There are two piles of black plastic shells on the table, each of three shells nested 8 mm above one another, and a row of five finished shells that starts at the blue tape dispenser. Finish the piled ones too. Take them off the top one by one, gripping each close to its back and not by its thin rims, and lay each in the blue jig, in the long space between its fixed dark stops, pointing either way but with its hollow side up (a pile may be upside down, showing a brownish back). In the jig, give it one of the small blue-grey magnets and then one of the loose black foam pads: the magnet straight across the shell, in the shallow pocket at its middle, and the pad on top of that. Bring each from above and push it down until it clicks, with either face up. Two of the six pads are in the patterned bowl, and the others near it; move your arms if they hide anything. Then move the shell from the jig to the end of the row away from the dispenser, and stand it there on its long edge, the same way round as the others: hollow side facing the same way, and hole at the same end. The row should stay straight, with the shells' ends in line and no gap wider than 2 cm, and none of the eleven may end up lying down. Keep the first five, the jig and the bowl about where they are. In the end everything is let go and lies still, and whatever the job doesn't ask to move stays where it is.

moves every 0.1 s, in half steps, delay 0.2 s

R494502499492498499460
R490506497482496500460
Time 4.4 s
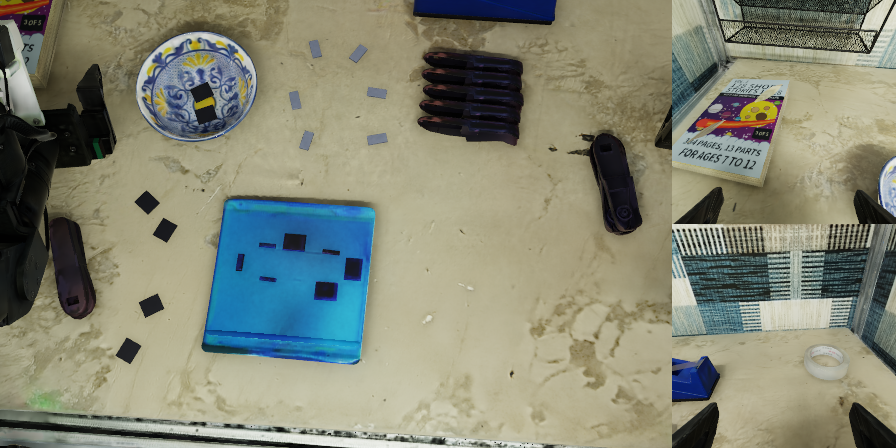C572 R578677343513507599599503486093 L419691352495542591600499506092

R481508492468494499470
R473510493458492498491
R469528489446490500495
R472550483434492499500
R473566475427492497500
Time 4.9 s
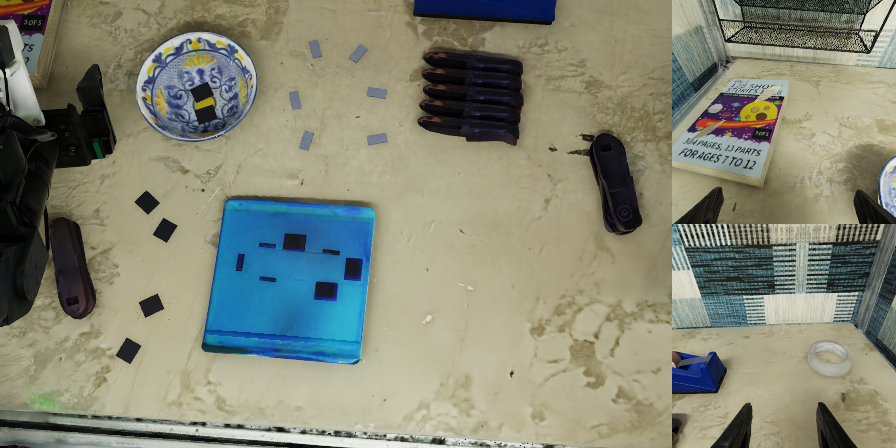C572 R576673343511517598599502489045 L419691352495542591600499506092

R473566469425492498500
R472560465427490497500
R472552463432492499500
R472548461434492499500
R472550461432492499500
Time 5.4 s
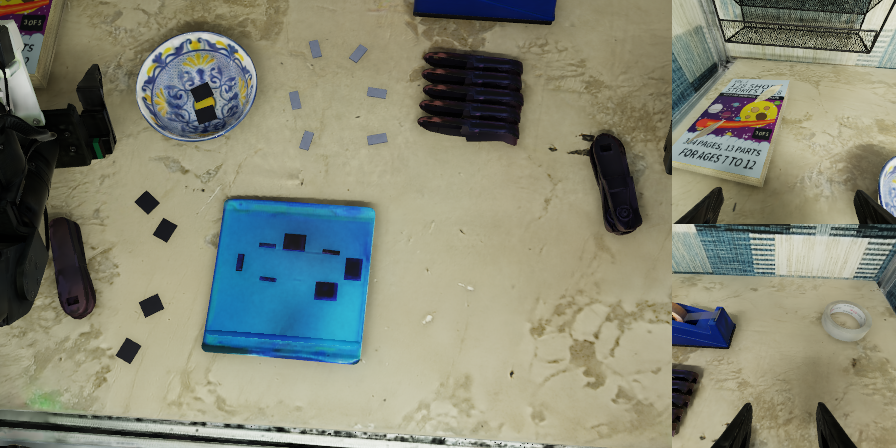C572 R570678341506551586600497495045 L419691352495542591600499506092

R474548458432492499500
R473542456434492501500
R471538453434492501500
R471534451434492501500
R471532451434492501500
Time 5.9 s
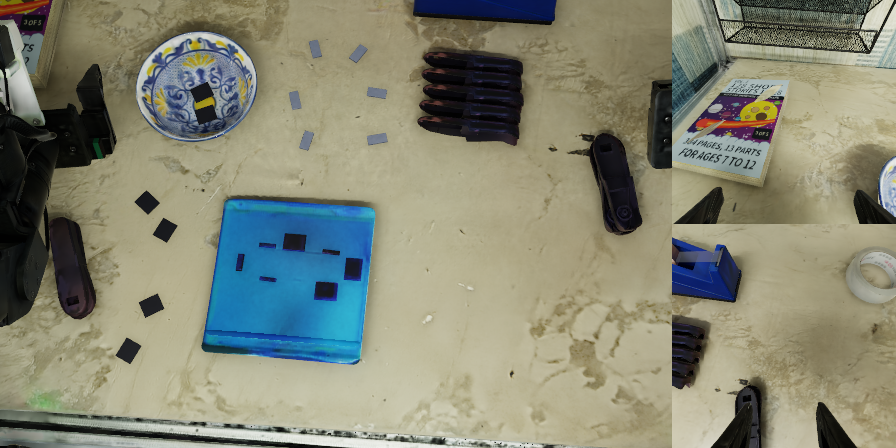C572 R565683339503578562600495502045 L419691352495542591600499506092

R471530449434492501500
R470528447434492501500
R472526445434492501500
R474522442436492501500
R476518442440494500500
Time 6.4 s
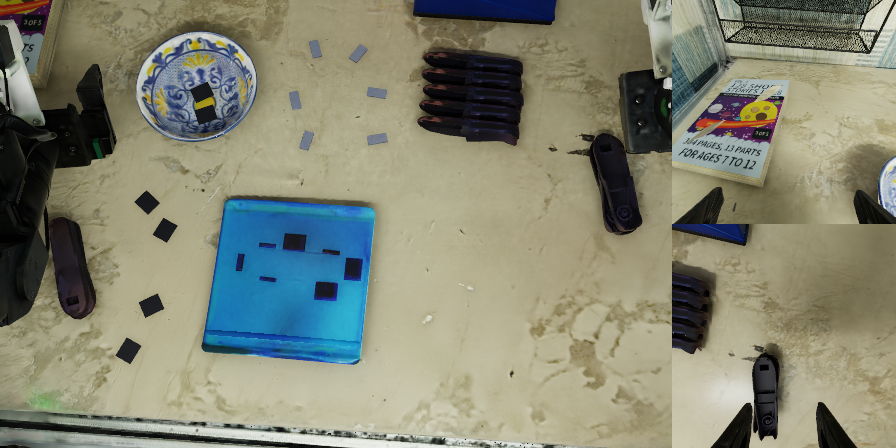C572 R560688336501595531599496509045 L419691352495542591600499506092

R480514446450494499500
R487514453464496500500
R494514460476498500500
R499516468482500502500
R497520474486500501500
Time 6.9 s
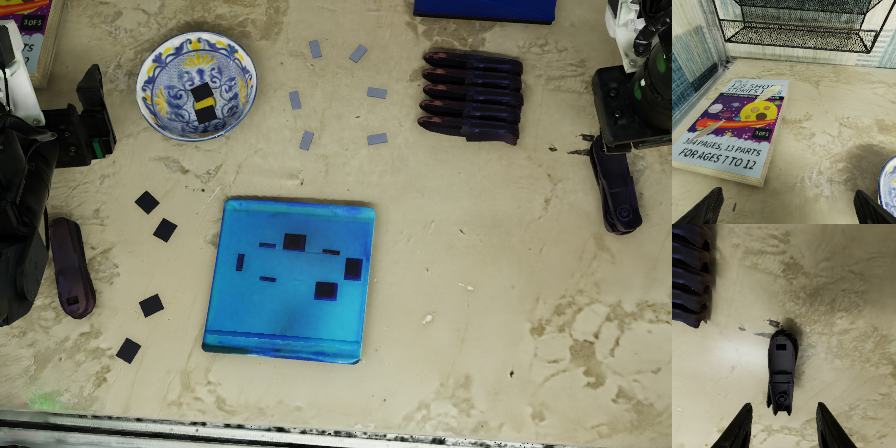C572 R556691332501600507599499514045 L419691352495542591600499506092

R498522476488500501500
R500520476488500499500
R500514478488500499500
R498512480490500501500
R498510482490500501500
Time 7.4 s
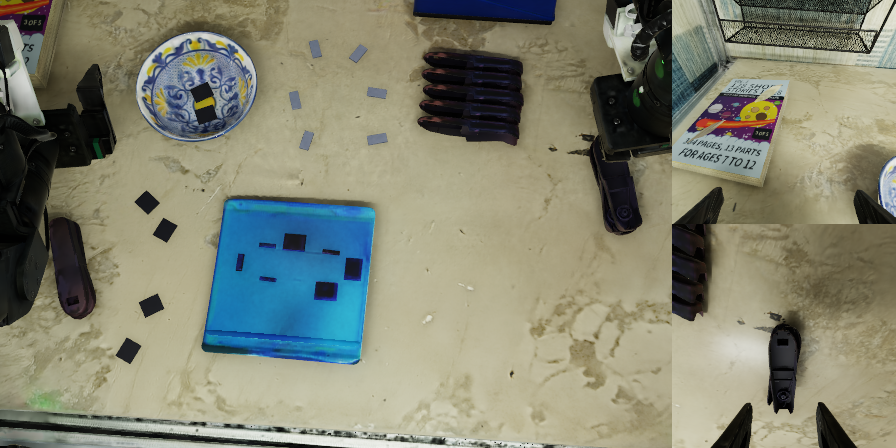C572 R556692331500600504599499514045 L419691352495542591600499506092

R498510482490500501500
R498510482490500501500
R500508484492500499500
R501504486494500499500
R501500492
R500500496
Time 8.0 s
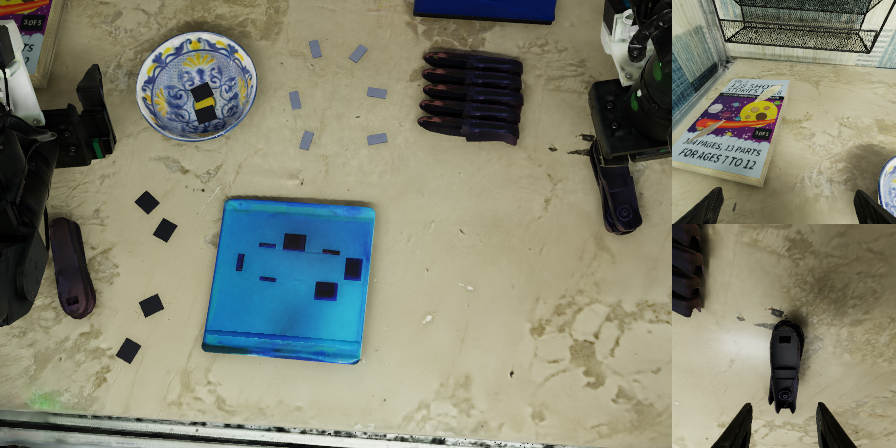C572 R556694329500600501599500514045 L419691352495542591600499506092

hold
hold
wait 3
R502520500
R504534500
R504544500
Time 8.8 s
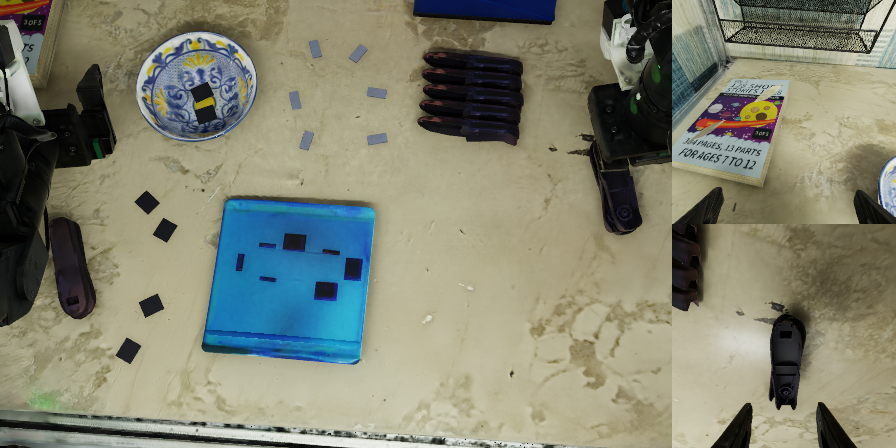C572 R556694328500600500599500514045 L419691352495542591600499506092

R503540506
R501528514508500501500
R502522516508500501500
R502520516508500501500
R501520514506500501500
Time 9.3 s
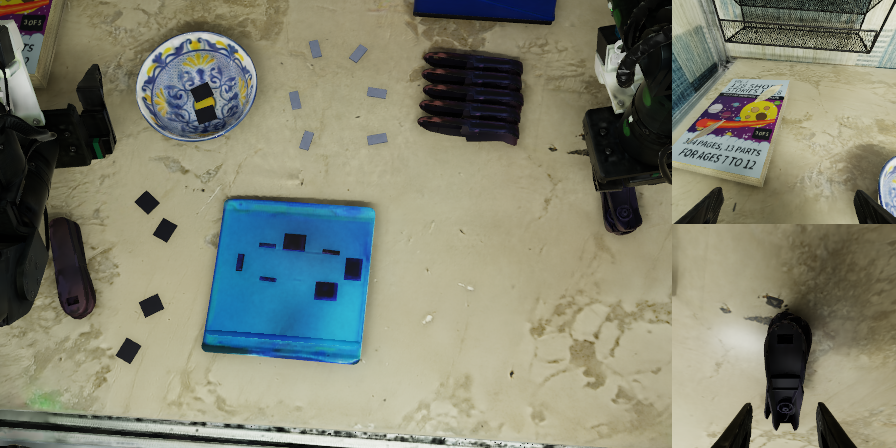C572 R556701326501600497599500514045 L419691352495542591600499506092

R501516512
R501516512
R501516512
R503514510
R503510510
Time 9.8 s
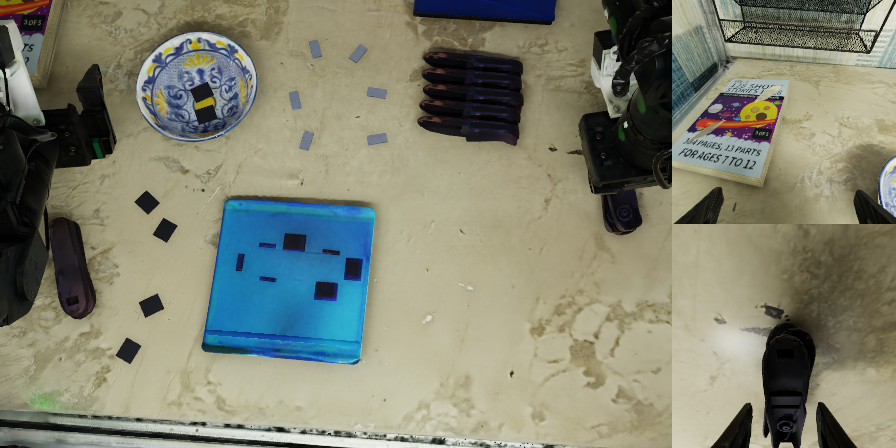C572 R556705327500600499599500514045 L419691352495542591600499506092

R503504510
R503502510
R503502508
R503502508
R501502506
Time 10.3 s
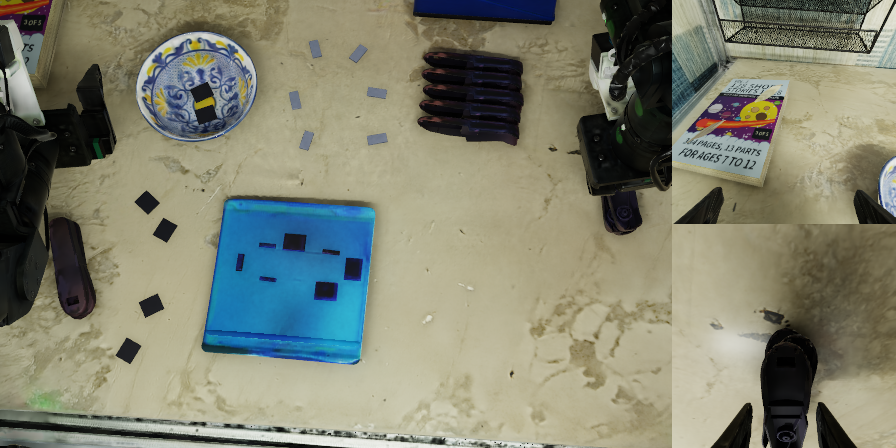C572 R556706327500600499599500514045 L419691352495542591600499506092

hold
hold
hold
hold
hold
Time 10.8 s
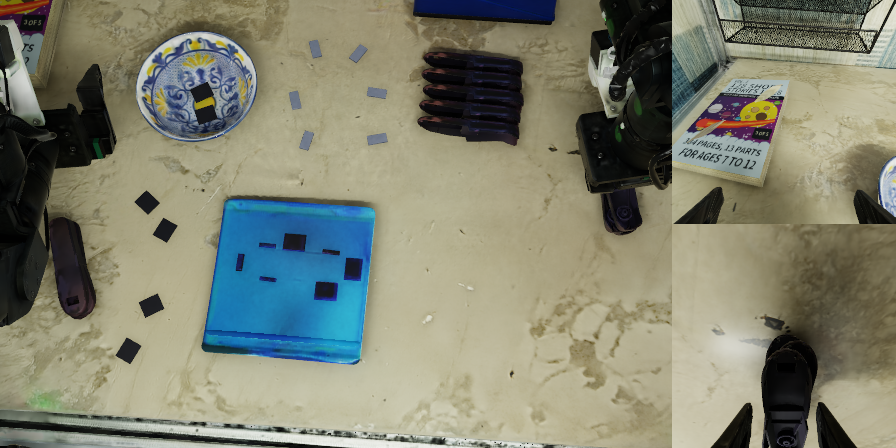C572 R556706328500600500599500514045 L419691352495542591600499506092

R502500498500500500460
R502500498500500500460
R500498500500500500475
R500498500500500500475
R500498500500500500475
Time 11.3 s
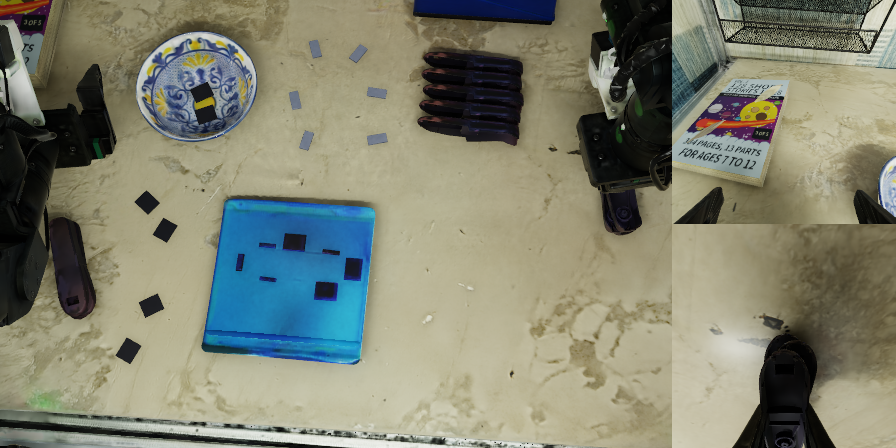C572 R556706328500600500599500514026 L419691352495542591600499506092

R499474506504500502490
R497450510506500501490
R499434508506500501490
R497422510508500501490
R480438498506490501490
R461460488502482500490
R435478478500470498490
R417482476500462498490
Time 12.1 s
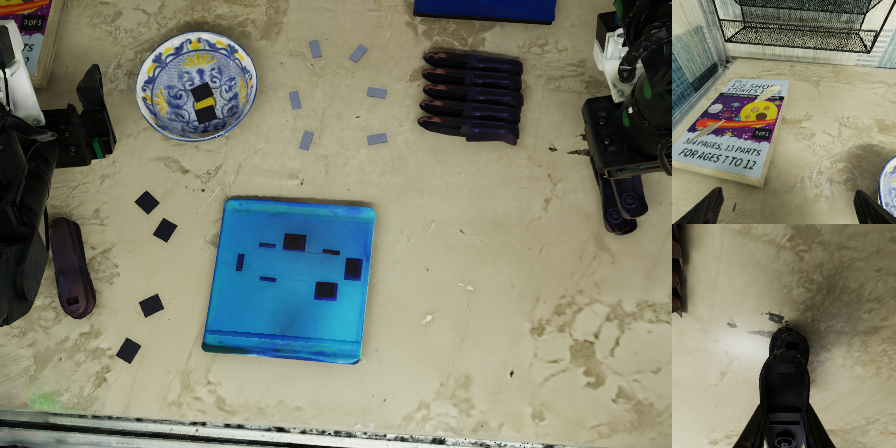C572 R555700328500600501599500515026 L419691352495542591600499506092

R430484485502468500490
R432486487502468498490
R428490487500466498490
R439492490500470496490
R428492487500466496490
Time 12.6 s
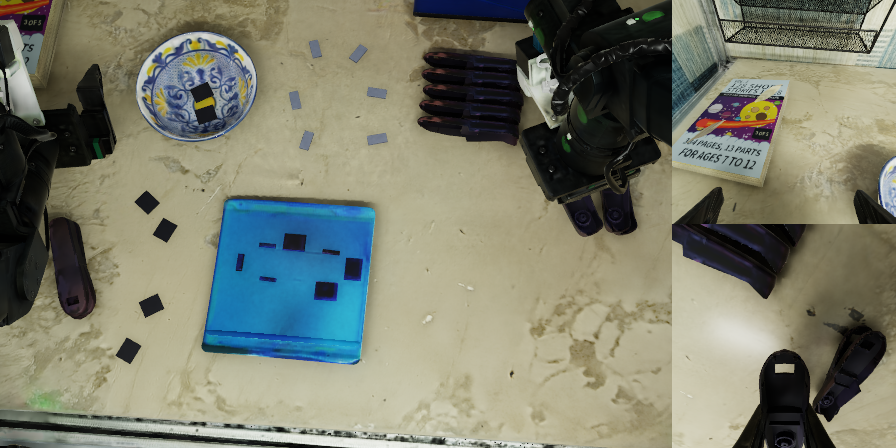C572 R540699323500600500592500538026 L419691352495542591600499506092

R428488485500464496490
R436486488502468498490
R432486485502466498490
R430488483500464496490
R438490488500468496490
